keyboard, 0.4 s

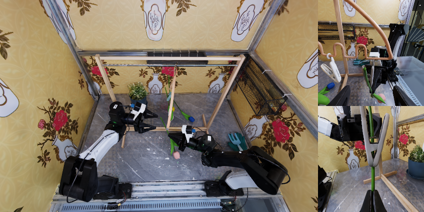R 67 670 354, -94 -10 33, 32 10 94, 4. L -20 567 373, 99 0 -13, -13 -5 -99, 65. Camera 894, 0 77 64, 100 -1 0

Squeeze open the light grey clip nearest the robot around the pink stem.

R> x4
